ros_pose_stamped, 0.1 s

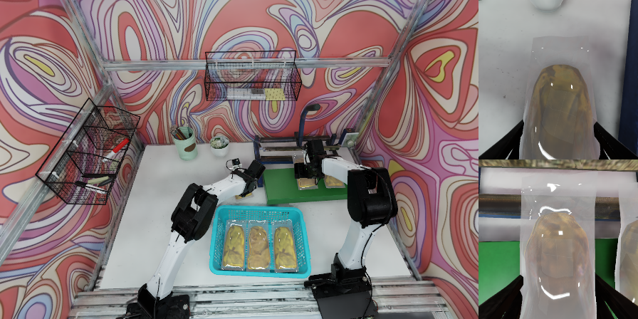R 440 -317 67, 49 -5 -87, -11 -99 0, 77. L 449 -17 23, 60 11 -79, 19 -98 1, 73. Camera -142 52 880, 65 -8 -75, -13 -99 -1
right_pose: {position: {x: 0.4396, y: -0.3172, z: 0.0674}, orientation: {x: 0.965, y: -0.052, z: 0.255, w: 0.013}}
right_gripper: {position: 0.0767}
left_pose: {position: {x: 0.4487, y: -0.0171, z: 0.0231}, orientation: {x: -0.942, y: -0.094, z: -0.320, w: 0.025}}
left_gripper: {position: 0.0726}

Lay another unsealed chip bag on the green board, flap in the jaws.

right_pose: {position: {x: 0.4398, y: -0.3172, z: 0.0675}, orientation: {x: 0.965, y: -0.052, z: 0.256, w: 0.013}}
right_gripper: {position: 0.0362}
left_pose: {position: {x: 0.4558, y: -0.0139, z: 0.0192}, orientation: {x: -0.936, y: -0.098, z: -0.335, w: 0.039}}
left_gripper: {position: 0.0314}
